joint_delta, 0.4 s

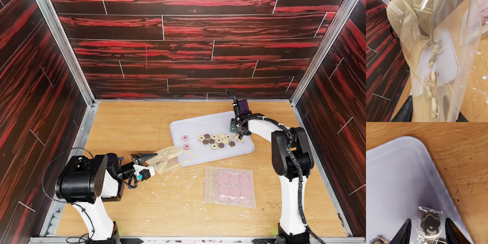R joints 11 126 91 -24 12 22, 522 -226 35, 51 -11 -86, -22 -98 0, 42. L joints 2 105 18 75 63 61, 310 164 107, 47 -88 -10, -61 -24 -76, 36. Camera -126 52 899, 63 0 -78, 0 -100 0

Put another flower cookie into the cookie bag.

R500519495500493491490 L500500500500500500496
